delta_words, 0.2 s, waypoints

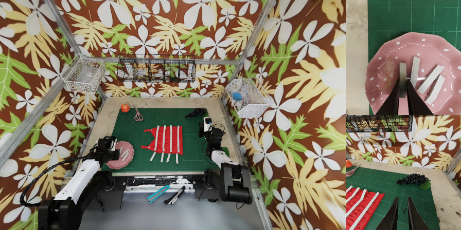R 214 724 468, -25 21 94, 97 0 26, 20. L -373 847 292, -4 92 40, 100 3 4, 12. Camera 880, 2 80 60, 100 -2 0

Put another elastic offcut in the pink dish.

R right 0 tipaway 0 close 1 L right 3 up 5 away 7 tipaway 3 cw 1 tipright 1 close 12
